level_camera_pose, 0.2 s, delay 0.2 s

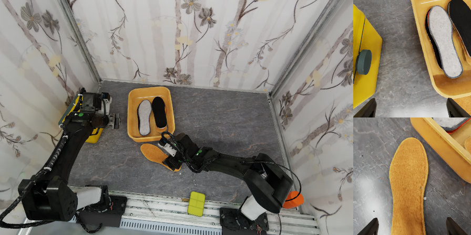R -22 822 347, -57 76 33, 50 0 87, 78. L -290 698 464, 5 83 56, 100 -1 -8, 82. Camera 892, 2 82 57, 100 -2 0
R494705337443576533550500587078 L427675366505583556600499492082

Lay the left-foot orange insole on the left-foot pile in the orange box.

R491716337442574534551500586080 L427675366505583556600499492083
